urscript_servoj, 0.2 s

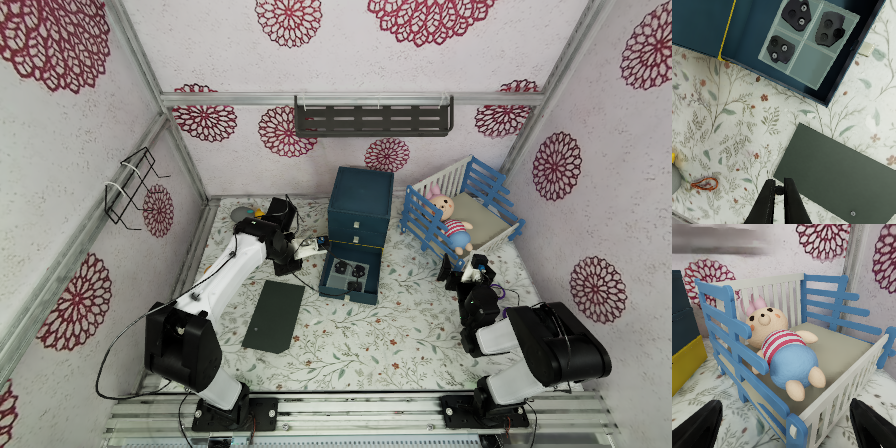R joints 6 90 9 78 15 2, 357 -311 143, 99 -15 -4, -15 -99 -1, 94. L joints -19 91 80 -58 6 59, 339 167 171, 31 -22 -93, -94 -22 -26, 6. Camera -116 62 882, 64 -1 -77, -1 -100 0
servoj([0.1000, 1.5744, 0.1638, 1.3590, 0.2634, 0.0344]) # right
rq_move(0) # right
servoj([-0.3296, 1.5929, 1.4029, -1.0151, 0.1108, 1.0265]) # left
rq_move(239) # left

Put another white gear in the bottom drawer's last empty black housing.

servoj([-0.4406, 1.7324, 1.6706, -1.0569, 0.1072, 0.9348]) # left
rq_move(255) # left
